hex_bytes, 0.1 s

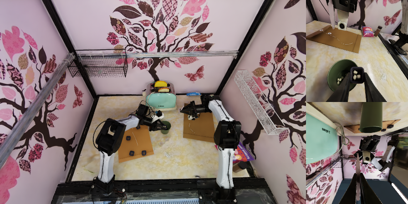R 197 707 528, -98 22 3, -3 0 -100, 9. L 66 797 458, 92 38 -11, -2 -22 -98, 30. Camera 907, 0 76 65, 100 0 0

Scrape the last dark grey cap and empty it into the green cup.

7FF802804800800800FFF8088008048A581B77BCA3
